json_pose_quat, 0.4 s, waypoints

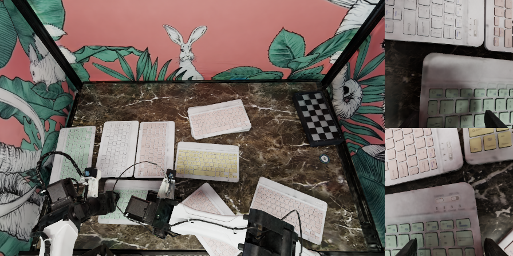R 204 145 50, 48 12 -87, -17 -96 -22, 66. L 206 335 53, 46 -21 -86, 4 -96 26, 66. Camera 38 31 865, 48 2 -88, 0 -100 -2
{"right": {"position": [0.204, 0.145, 0.050], "rotation": [0.089, -0.960, 0.109, -0.241], "gripper": 0.066}, "left": {"position": [0.206, 0.335, 0.053], "rotation": [0.123, 0.964, 0.051, 0.231], "gripper": 0.066}}

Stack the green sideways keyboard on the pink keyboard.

{"right": {"position": [0.217, 0.150, 0.084], "rotation": [0.162, -0.951, 0.109, -0.240]}, "left": {"position": [0.218, 0.288, 0.072], "rotation": [0.172, 0.956, 0.044, 0.232]}}
